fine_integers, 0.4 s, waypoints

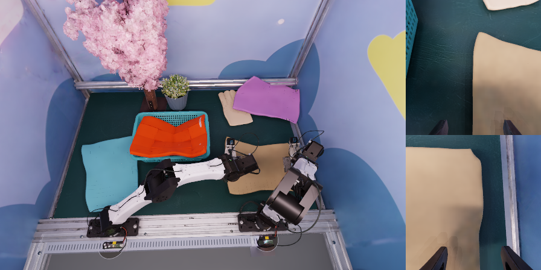R 242 -485 52, 46 -23 -86, -5 -97 24, 59. L 268 -178 60, 70 -3 -71, -6 -100 -1, 59. Camera -189 -40 984, 54 -3 -84, -4 -100 1
24207,-48534,5180,28121,197,6884,5923,26837,-17832,6009,28946,-878,11898,5913

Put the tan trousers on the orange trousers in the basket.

24751,-49572,2700,27983,516,7153,3748,26638,-18268,2563,29071,-578,11925,3713
